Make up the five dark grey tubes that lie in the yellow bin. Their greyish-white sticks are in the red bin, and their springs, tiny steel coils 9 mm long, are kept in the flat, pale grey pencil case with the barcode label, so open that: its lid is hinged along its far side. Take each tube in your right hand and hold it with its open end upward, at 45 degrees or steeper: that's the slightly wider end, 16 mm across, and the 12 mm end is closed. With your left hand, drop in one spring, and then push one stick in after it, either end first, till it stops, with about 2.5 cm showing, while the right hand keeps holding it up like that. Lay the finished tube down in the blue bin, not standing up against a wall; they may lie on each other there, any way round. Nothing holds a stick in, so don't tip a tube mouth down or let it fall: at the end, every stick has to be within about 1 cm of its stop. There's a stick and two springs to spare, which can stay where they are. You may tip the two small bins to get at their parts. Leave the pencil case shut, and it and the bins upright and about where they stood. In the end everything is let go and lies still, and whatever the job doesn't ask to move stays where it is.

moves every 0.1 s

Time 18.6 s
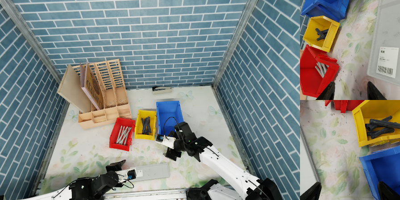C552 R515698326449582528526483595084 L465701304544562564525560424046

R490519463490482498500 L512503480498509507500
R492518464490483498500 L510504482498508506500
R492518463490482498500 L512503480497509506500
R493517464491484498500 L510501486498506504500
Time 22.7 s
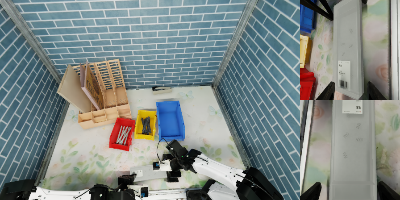C552 R511717300450586495489500599084 L476710290544571554507557418046

R499499505 L501497504
R499500505 L500498503
R500500503 L500499502
R500500502
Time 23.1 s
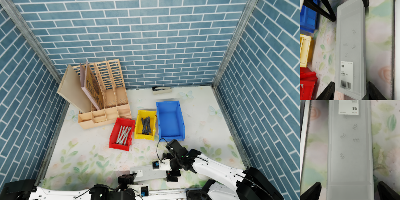C552 R511717301450586497490498599084 L477709291544570556509559420046

hold
hold
hold
L499502499
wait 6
R500500500499499500500
L498501500
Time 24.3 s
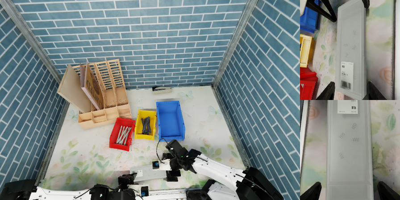C552 R511717302450587497490498600084 L477709291544570556510559420046

R500499500499499500481
R500499500499499500481 L498501500
R500499500499500500489 L498501500
hold
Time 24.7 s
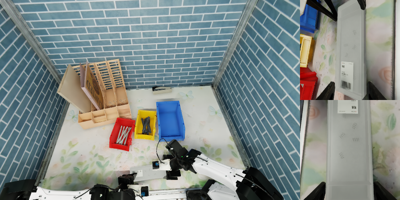C552 R511717301450587497490498600069 L477709291544570556510559420046

hold
hold
R499495498491498500506
R499490496484497500500
R499488497478497500500
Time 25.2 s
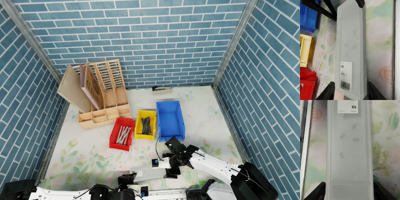C552 R511716302452587488489508599069 L477709291544570556510559420046

R500487498476498501500
R500488499475499501500
R499488500475500501500
R498488501478500502500 L500502504499502501500
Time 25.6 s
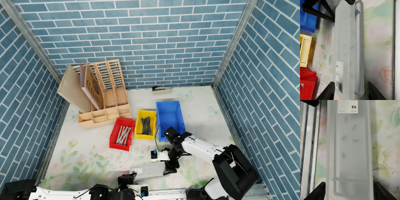C552 R511714304454582467490532594069 L477709291544570556510559420046

R498489502480500502500 L501504507499503502500
R500493497486500501500 L501503510499503501500
R500496493491500501500 L503501509
R501498490496499500500 L505500508
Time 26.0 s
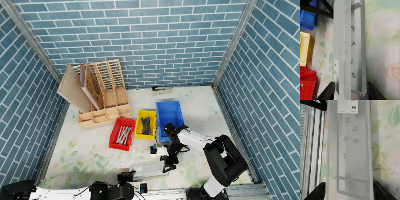C552 R510713306455579458491543590069 L475711294542572555508558419046

R501499490496499500500 L506499506501503498500
R502499490496500500500 L506498506501502498500
R502499491496500500500 L505498506501501498500
R502499491496500500500 L504499506
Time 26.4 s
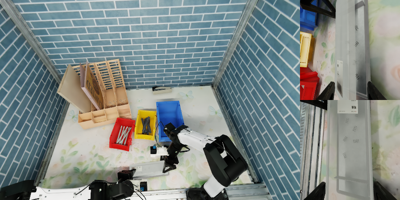C552 R510713306455579458491543590069 L475711296543571556508559419046

R502499491496500500500 L504499504
R502499491496500500500 L504500502
R502499491496500500500 L505499501
R502499492497500500500 L505499501
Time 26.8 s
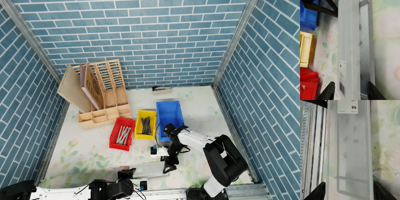C552 R511713305455578457491545589069 L475711297543571556508559420046

R501499495 L504499501
R501500497 L504499501
L503500501
L503500500
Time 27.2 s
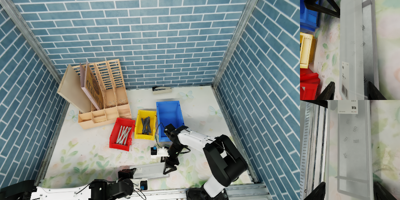C552 R511712304454577455491546588069 L475711297544570556508559420046

hold
hold
hold
hold
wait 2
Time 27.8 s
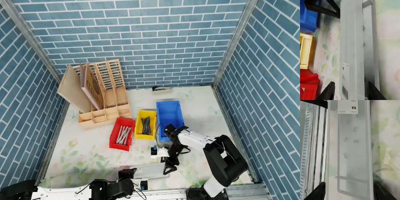C552 R511712303454577455491547588069 L476711297544570556508559420046

R500500501501500500514
R500500501501500500513 L500499500500499500500
R503491505502500500508
R506482510504500500500
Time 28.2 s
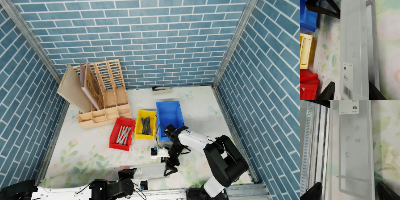C552 R511712302455576454491547588081 L476711297544570556508559420046

R509474518503503499500 L499491501494500501493
R511470526503507498500 L499483501489501502493
R508470531500514494500 L498479507482501503488
R505471531498519491500 L498481509477502504491
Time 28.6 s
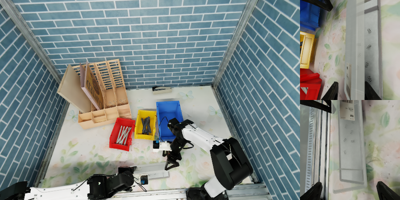C552 R513704308452577458496546589081 L476707299544574551510552415036

R500471533496522488500 L494492509474503506490
R497470536495525487500 L493500506472505508494
R494471538494527486500 L493505505471506508494
R492474538493527485500 L495504506471506507500
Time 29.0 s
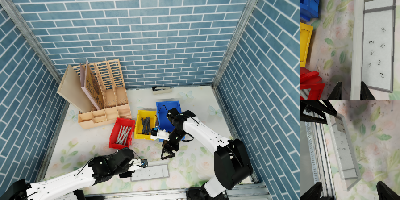C552 R510692319451581468521547586081 L474704309538587531513528405024

R491477538492527485500 L496504507473505505500
R491479539493527485500 L497505507475505504500
R494486528495520487500 L497504500481506503500
R492487529496520487500 L497507499482506502500
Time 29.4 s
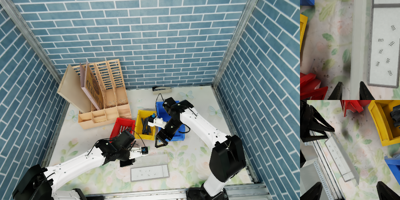C552 R506684329454585474544547576081 L473705315535593512512509401024

R491487532497522487500 L497509501482505502500
R492491530499518489500 L497508501486504501500
R490492532500520489484 L497510503486504501500
R489493534500522488484 L496511501485504501500
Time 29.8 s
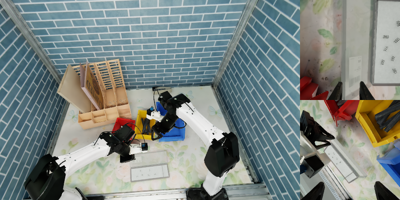C552 R502679336458588480561544566070 L472709319533594501511497401024

R484495540501525487460 L497511505485503502500
R483498542503526487460 L496511505486502503500
R483504540504528486474 L497501502492504506500
R483507540505528486494 L497493503497504508500
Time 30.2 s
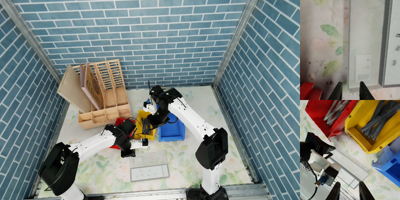C552 R496677344465593490578535552026 L472712324529595493512489401024

R483509540506528487500 L504480495503500510500
R483511541508528488500 L509472487507494512500
R489510534507523490500 L508477482505494510500
R491510530508520491500 L509485476503491510494
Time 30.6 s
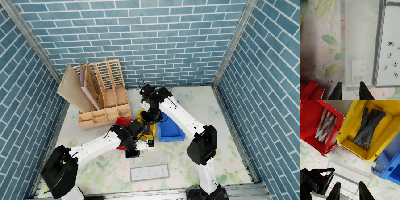C552 R490680351474597499590525536026 L477707321521598499512496401022

R492509529508519492500 L510496474501489511494
R491510529509519492500 L515504468499488513500
R492509527508516494500 L513504473499491510500
R493511526509516494500 L513506474498491510500
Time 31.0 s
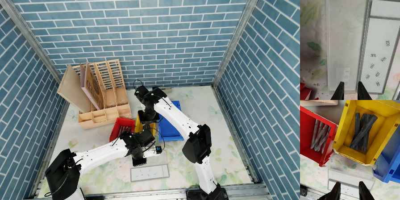C552 R488682354480598504595518525026 L484707313514599501517499401018

R493511528510516494500 L512505473499491511500
R491512530511517494500 L518503469500492511500
R490510529511514495500 L514502472499494509500
R492517529512517494500 L509504476499494509495
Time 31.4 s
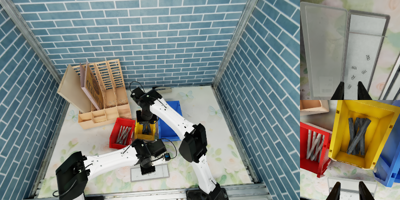C552 R487686356488599510599510513026 L493708304508600502522500402017

R493521528513518494500 L505506482499494508500
R494522527513517494500 L503506486499495508500
R496526523512516494500 L500504489499497507500
R498525521511514495500 L496501493499498505500
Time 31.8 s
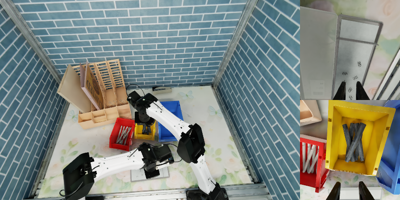C552 R486691358495599516600504502026 L496710300504600502525501403014

R500522519511513496500 L493500497499498504500
R499516519511511497500 L492500498499498504500
R498511519511510498500 L492500498499499504500
R496504519511508499500 L493500497499499504500
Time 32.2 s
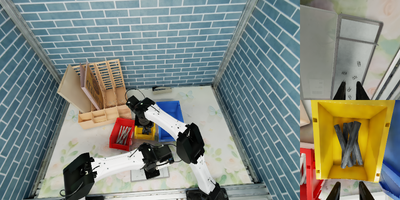C552 R487697359501598519600500494026 L495710300503600502526501404014

R497505517510507499500 L494500497499500504500
R498506515509506498500 L496500499
R499508514508506498500
R498505514508506498500
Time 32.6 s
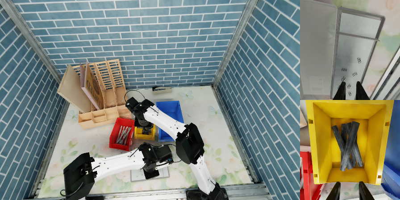C552 R487698359503598521600499491026 L494710300501600501527501404014

R498503515508505499500
R498502515508504499500
R498502515508503499500
R498501515507503499500
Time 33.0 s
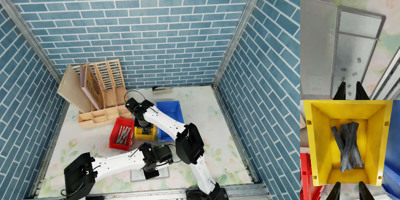C552 R487699359503598522599499490026 L494710300500600501527501404014

R498501514507503499500
R498501512506503499500
R498502509504502500500
R498502506
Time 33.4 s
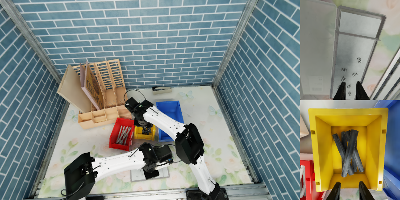C552 R487698362504596527599499488026 L494710300500600501527501404014

R499503503
R500502501
hold
hold
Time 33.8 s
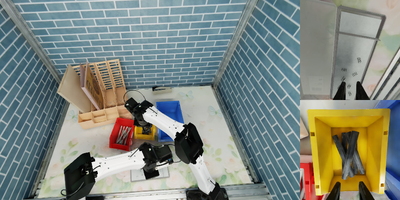C552 R486699362504596527599499487026 L494710300500600501527501404014

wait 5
R503500505500504500500 L505501499500495499500
R506501509500508500500 L509502498500491498500
R506507515500514500500 L514505497500485499500
R507509511499512499500 L511504496500488499500
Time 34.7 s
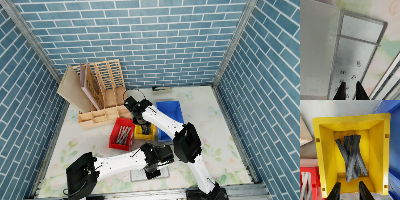C552 R485699365504596528598502481026 L496711299500600501534501406014

R509509507498509498500 L507502497500491499500
R509505501498505498500 L502500498500495499500
R507501500499503498500 L500499499500497500500
R506500501
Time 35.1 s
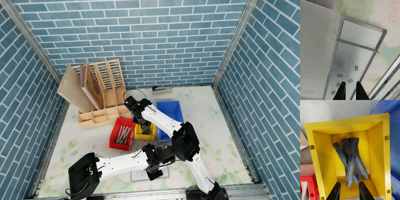C552 R485701366506596527597501477026 L497712299500600501538500408014

R506501501
R505501501
R504502501
R503502501
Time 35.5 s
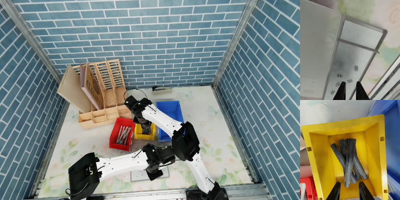C552 R487700366507596527597500475026 L497712299500600501539500408014

hold
hold
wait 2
L500495504501505498500
R499500500 L499490507502511496500
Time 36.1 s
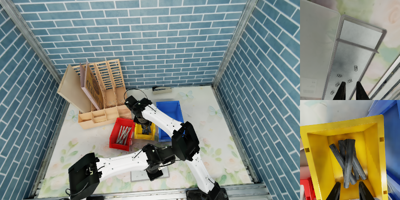C552 R487701367508596527597499475026 L497712299501600501538500407014

R499499503501502501500 L495491508502518496500
R498498505502503501500 L491492507502524497500
R499500506501504501500 L487495507502527498500
R501503504500505500500 L485500505502528500500
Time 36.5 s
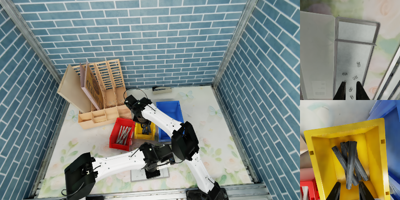C552 R486700368507596528596501473026 L496710300503600502521501402014

R500508505500506501500 L485502504501529500500
R499510507501506501500 L486501505501529500500
R497511507501506502500 L487500505501529499504
R497511508501506502500 L488499504502529499500
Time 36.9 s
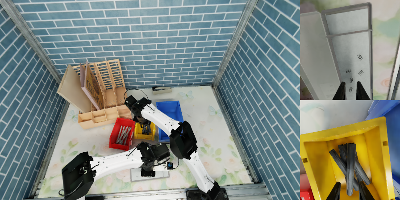C552 R487704369509596527595500468026 L492711302502600502492503400016

R498512505500504501500 L488501502502526499500
R500512502500503500500 L489502502501521499500
R501509500 L491502502501515499500
R501507499 L493504502500509499500
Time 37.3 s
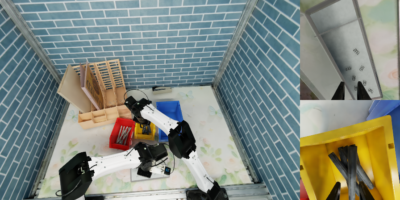C552 R486706370509596526594501465026 L490712302503600503473504404017

R501507498 L494505500499506500500
R501506498 L493506500499504501500
R501505499 L493508499498502502500
R501506498 L492511499498501502500
